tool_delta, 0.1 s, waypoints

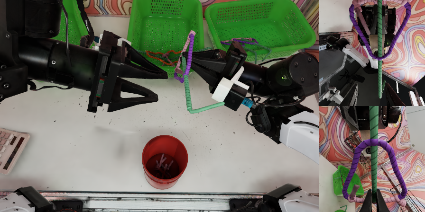R 66 341 277, -96 -22 18, 28 -86 42, 7. L 1 292 184, 95 31 -5, 31 -87 40, 38. Camera 690, 3 89 45, 100 -3 0

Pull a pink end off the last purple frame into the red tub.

R496494501501500497497 L491506502498495499501
